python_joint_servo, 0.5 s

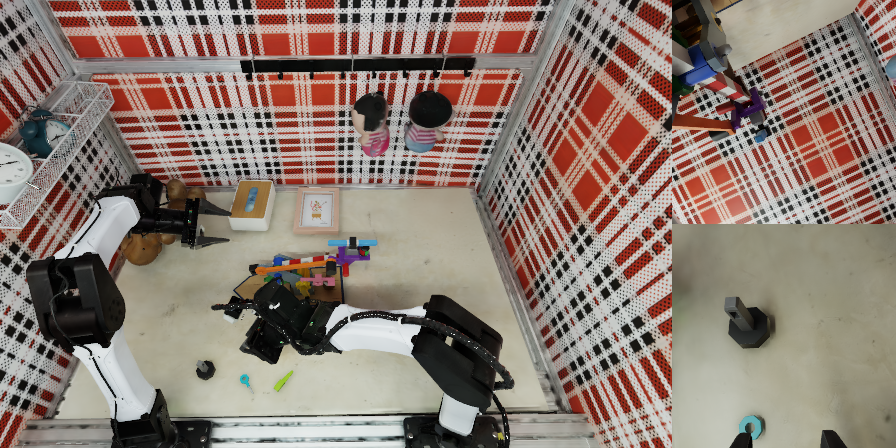R joints 64 99 60 -5 -15 -2, 169 127 118, 8 74 -67, 96 -25 -15, 31. L joints 7 110 95 -68 69 -69, 399 194 236, 15 -92 -35, 90 -2 43, 58. Camera -133 -64 879, 64 0 -77, -1 -100 -1
right.servo_j([1.117, 1.737, 1.049, -0.090, -0.259, -0.036])
right.gripper.move(0.031)
left.servo_j([0.126, 1.921, 1.661, -1.192, 1.211, -1.209])
left.gripper.move(0.058)

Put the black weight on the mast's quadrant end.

right.servo_j([1.121, 1.740, 1.066, -0.054, -0.237, -0.019])
right.gripper.move(0.030)
left.servo_j([0.126, 1.921, 1.661, -1.192, 1.211, -1.207])
